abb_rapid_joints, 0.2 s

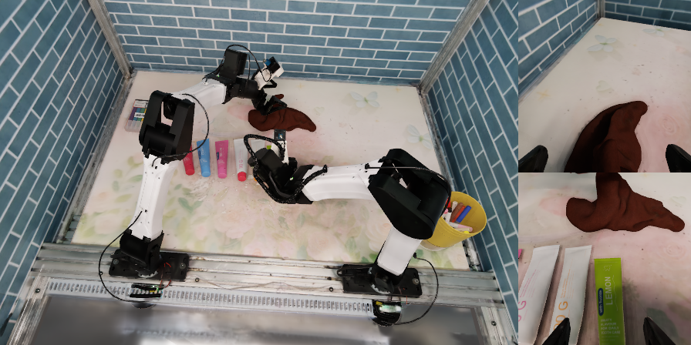R joints 58 102 53 0 41 39, 311 -15 81, 81 7 -58, 7 -100 -2, 57. L joints -20 137 109 -10 45 27, 534 -14 124, 29 -85 -43, -94 -33 2, 93. Camera -180 18 830, 51 2 -86, 6 -100 2
T_ROB_R: MoveAbsJ [57.5,102.0,52.7,-0.3,41.1,39.0], vmax, fine, tool0;
T_ROB_R: g_MoveTo 57.4;
T_ROB_L: MoveAbsJ [-19.5,137.0,108.9,-9.8,44.6,27.3], vmax, fine, tool0;
T_ROB_L: g_MoveTo 92.6;

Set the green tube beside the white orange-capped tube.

T_ROB_R: MoveAbsJ [56.9,90.3,51.0,-8.0,36.1,31.0], vmax, fine, tool0;
T_ROB_R: g_MoveTo 58.0;
T_ROB_L: MoveAbsJ [-15.8,129.7,106.8,-17.4,47.3,30.4], vmax, fine, tool0;
T_ROB_L: g_MoveTo 92.9;
